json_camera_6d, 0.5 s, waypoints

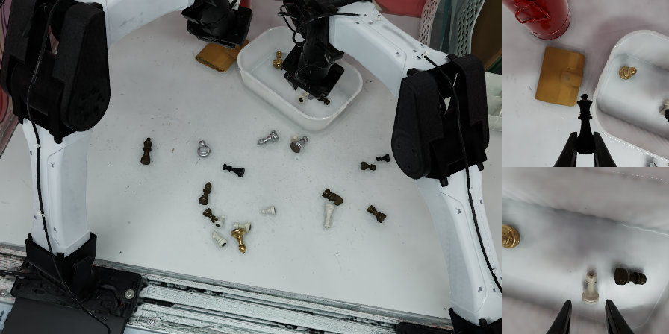R 107 -155 864, -6 30 95, 83 54 -12, 32. L -40 -244 818, 16 8 98, 94 29 -18, 17. Camera 717, 1 -49 -87
{"right": {"position": [0.107, -0.155, 0.864], "rotation": [0.553, -0.784, 0.282, 0.831, 0.545, -0.115], "gripper": 0.032}, "left": {"position": [-0.040, -0.244, 0.818], "rotation": [0.302, -0.953, 0.025, 0.939, 0.293, -0.178], "gripper": 0.017}}

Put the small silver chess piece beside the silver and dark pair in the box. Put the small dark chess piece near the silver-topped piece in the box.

{"right": {"position": [0.137, -0.170, 0.789], "rotation": [0.736, -0.617, 0.279, 0.673, 0.711, -0.203], "gripper": 0.033}, "left": {"position": [0.001, -0.239, 0.831], "rotation": [0.369, -0.928, 0.051, 0.910, 0.350, -0.221], "gripper": 0.000}}
